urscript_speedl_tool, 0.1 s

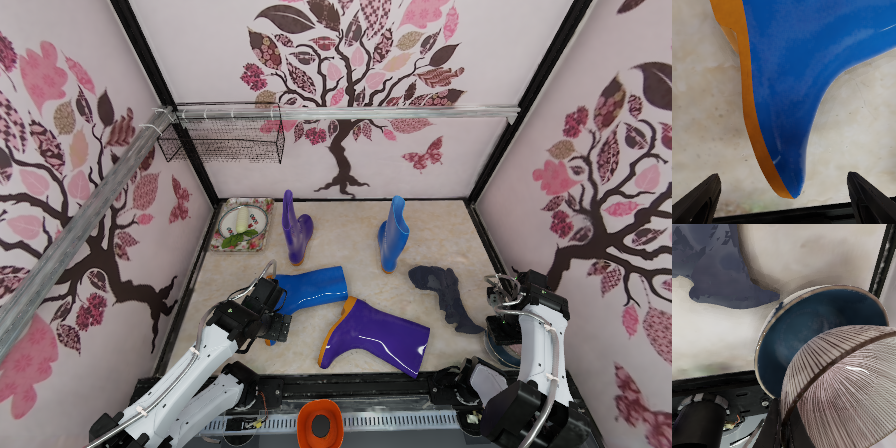R 461 768 235, 20 98 -3, 98 -20 3, 5. L -190 776 277, 0 94 33, 98 6 -16, 94. Camera 882, 0 77 64, 100 0 0

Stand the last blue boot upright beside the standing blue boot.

speedl(in_tool([0.000, -0.014, 0.070, -0.02, -0.01, -0.03]), a=5) # right
rq_move(255) # right
speedl(in_tool([-0.002, -0.005, 0.134, 0.00, 0.00, 0.00]), a=5) # left
rq_move(1) # left
